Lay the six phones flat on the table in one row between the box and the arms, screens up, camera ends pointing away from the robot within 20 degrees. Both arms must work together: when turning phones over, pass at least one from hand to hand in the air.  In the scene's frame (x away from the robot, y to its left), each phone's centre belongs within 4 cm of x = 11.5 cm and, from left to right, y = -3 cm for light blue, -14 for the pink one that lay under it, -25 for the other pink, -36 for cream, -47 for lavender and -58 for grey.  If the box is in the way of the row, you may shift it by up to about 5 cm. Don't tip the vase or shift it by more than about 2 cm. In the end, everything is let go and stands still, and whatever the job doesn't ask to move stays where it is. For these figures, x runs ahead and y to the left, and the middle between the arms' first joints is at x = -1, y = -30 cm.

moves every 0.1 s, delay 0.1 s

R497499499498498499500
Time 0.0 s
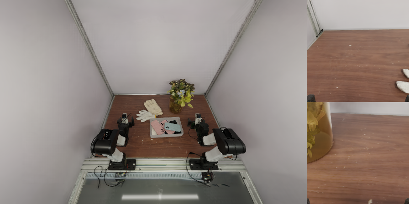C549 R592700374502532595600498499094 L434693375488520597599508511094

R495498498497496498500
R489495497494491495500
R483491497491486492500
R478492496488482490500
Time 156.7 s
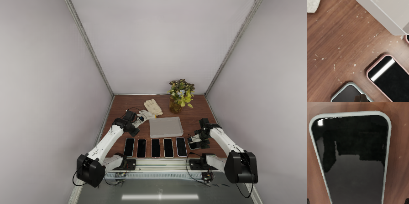C549 R591709322502600500487500599094 L463687336523595522570500429000

R497517498499496502500
R497515498499497502500
R497515497499497502500
R496515496499498502500
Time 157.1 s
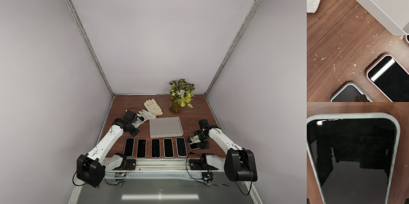C549 R591713322502600500485501599094 L463687336523595522570500429000

R496515496
R497512496
R497509496
R497507496498498502500
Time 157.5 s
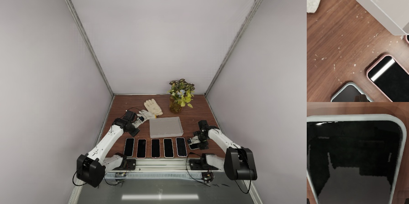C549 R591715322502600500485500599094 L463687336523595522570500429000

R496506495498498502500
R496506494497498502500
R496506494498499502500
R497505494498499502500
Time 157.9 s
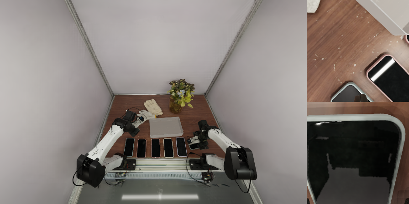C549 R591716322502600500485500599094 L463687336523595522570500429000

R497503496
R497501499
R497501500
hold
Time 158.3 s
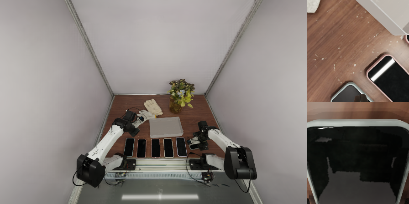C549 R591717321501600499484501599094 L463687336523595522570500429000

hold
hold
hold
hold
R500500500500500500462
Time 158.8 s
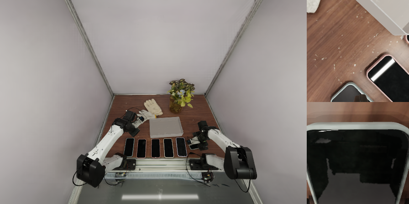C549 R590717321500600499484501599094 L463687336523595522570500429000

R500500500500500500462
R500500500500500500478
R500499500500500500482
R500499500500500500482
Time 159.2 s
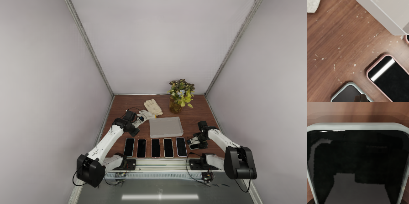C549 R590717321500600499484501599075 L463687336523595522570500429000

R500499500500500500482
R500496500
R500492500
R496486496500502500490
R491481491500504500490
R492482494501520500490
R496486498501536500490
R500491500500553500490
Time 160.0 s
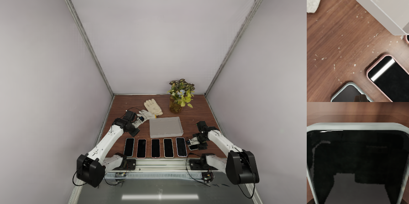C549 R588714318500600499490501600075 L463687336523595522570500429000

R500492502500564499490
R500492504501570499490
R500493505502574499490
R501493505502575499490
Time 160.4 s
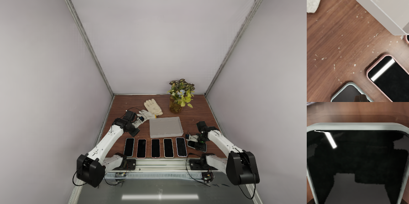C549 R588714317500600497545503589075 L463687336523595522570500429000

R501493505502576499490
R501493505502571499490
R501493506502567499490
R495494501502550499490
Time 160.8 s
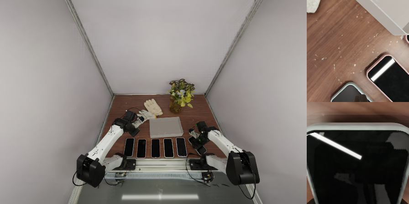C549 R588714317500600496592501540075 L463687336523595522570500429000

R490495497503534499490
R488496494503522499490
R493496495503515500490
R497501495501512500490
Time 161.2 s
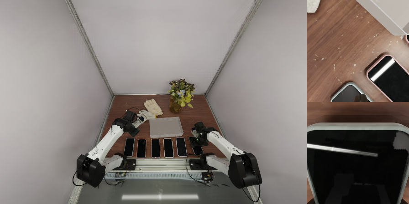C549 R584713316500600498600500510075 L463687336523595522570500429000

R498503497501509499490
R497505498501506499490
R497505501503505499490
R498504504504504499490
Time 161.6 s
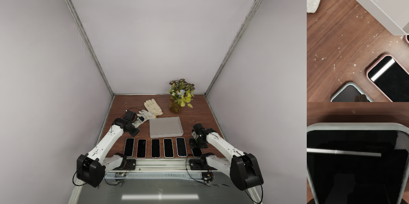C549 R583715313500600495600500503075 L463687336523595522570500429000

R499504506504504500490
R500504508504503500490
R501503508504502500490
R501503506503502499490
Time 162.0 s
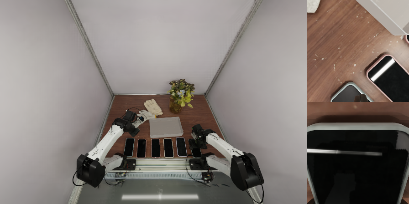C549 R583716312500600495600500501075 L463687336523595522570500429000

R501503506503502499490
R501502506503502499490
R501502506503502499490
R502502506503502499490
R502502506503502499490
R501502506503502499490
R501502506503501500520
R501502506503501500520
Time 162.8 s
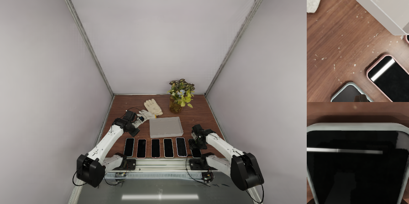C549 R582717312500600495600500500077 L463687336523595522570500429000

R501501506503501500517
R501499504
R502499502
R502499500
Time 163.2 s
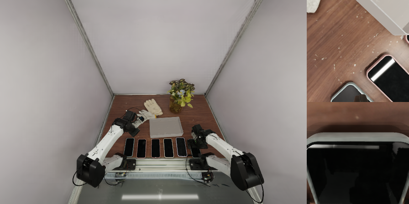C549 R582717314499600498600501500094 L463687336523595522570500429000

R502493499
R501488499
R501473501
R501460501
R501449500
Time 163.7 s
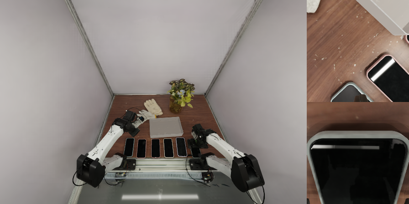C549 R582712315499600500600501500094 L463687336523595522570500429000

R502446495
R504456490496500498500
R504466488495500498500
R504481487494500498500
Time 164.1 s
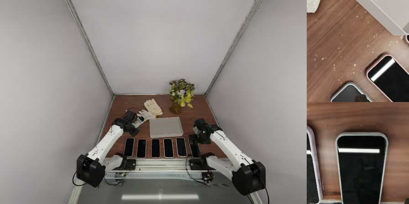C549 R581698317498600503600502500094 L463687336523595522570500429000

R504489489496500498500
R503494492497500498500
R502496495
R502496498
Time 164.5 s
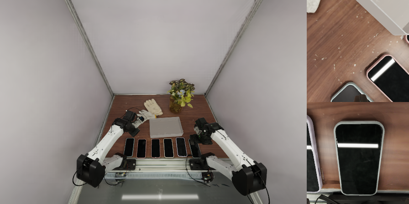C549 R582696315499600499600501500094 L463687336523595522570500429000

R502496499
R501496500
R500497500
hold
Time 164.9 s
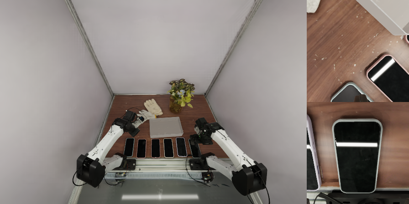C549 R582695315500600499600500500094 L463687336523595522570500429000

hold
hold
hold
hold
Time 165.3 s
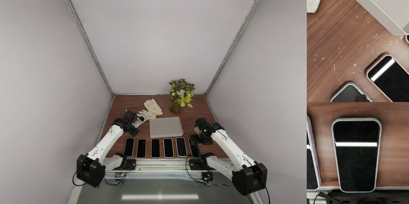C549 R583695314500600498600500499094 L463687336523595522570500429000

hold
hold
hold
hold
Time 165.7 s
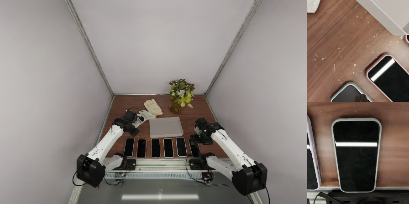C549 R583695314500600498600500499094 L463687336523595522570500429000

hold
hold
hold
hold
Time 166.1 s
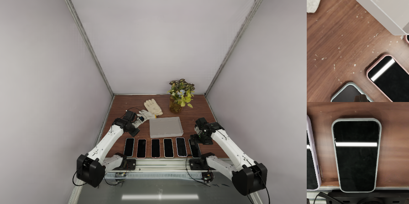C549 R583695314500600498600500499094 L463687336523595522570500429000

hold
hold
hold
hold
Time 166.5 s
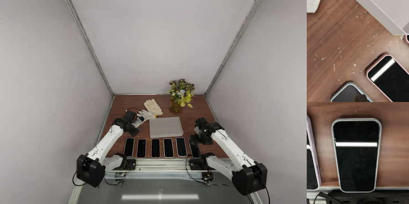C549 R583695314500600498600500499094 L463687336523595522570500429000

done
